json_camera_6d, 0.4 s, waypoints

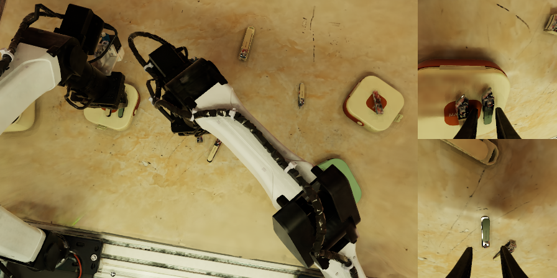R -21 -30 735, 1 19 98, 100 -6 1, 32. L -197 -81 747, 24 24 94, 96 10 -27, 20. Camera 767, 0 -18 -98
{"right": {"position": [-0.021, -0.030, 0.735], "rotation": [-0.064, -0.980, 0.189, 0.998, -0.064, 0.006], "gripper": 0.032}, "left": {"position": [-0.197, -0.081, 0.747], "rotation": [0.157, -0.967, 0.202, 0.957, 0.098, -0.274], "gripper": 0.020}}

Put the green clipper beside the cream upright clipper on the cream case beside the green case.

{"right": {"position": [-0.021, -0.026, 0.761], "rotation": [-0.064, -0.979, 0.191, 0.998, -0.064, 0.007], "gripper": 0.032}, "left": {"position": [-0.203, -0.092, 0.706], "rotation": [0.155, -0.969, 0.191, 0.957, 0.099, -0.273], "gripper": 0.019}}
